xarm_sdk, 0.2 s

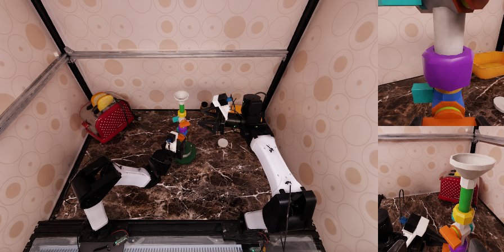R 331 -115 381, 25 96 -11, 97 -25 0, 57. L 367 -17 187, 91 -42 -1, -42 -91 1, 45. Camera -131 -52 878, 64 -1 -77, -1 -100 1
right.set_servo_cartesian([331.3, -114.6, 380.7, 179.9, -83.9, 75.5])
right.set_gripper_position(549)
left.set_servo_cartesian([366.9, -16.9, 186.9, 133.0, -89.5, 22.3])
left.set_gripper_position(433)

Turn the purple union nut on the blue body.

right.set_servo_cartesian([338.7, -111.9, 355.2, 151.8, -85.3, 109.8])
right.set_gripper_position(562)
left.set_servo_cartesian([367.0, -16.6, 187.0, 130.4, -89.5, 25.0])
left.set_gripper_position(326)
